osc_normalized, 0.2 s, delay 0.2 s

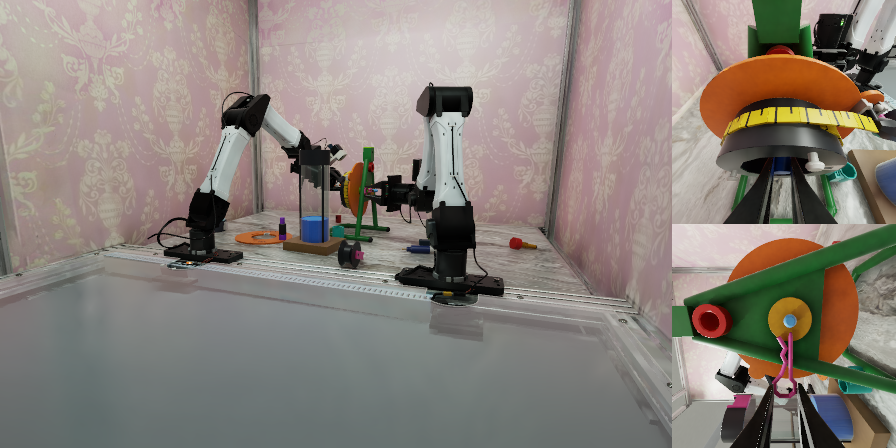R 318 -45 152, 30 95 0, -1 0 -100, 23. L 396 53 153, -7 -93 -36, -100 8 -2, 16. Camera -796 -343 273, 92 33 -19, 34 -94 0

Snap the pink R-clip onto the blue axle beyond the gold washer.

[0.012, -0.004, 0.003, 0.000, 0.000, 0.000, 1.00, 0.000, 0.000, 0.000, 0.000, 0.000, 0.000, 1.00]
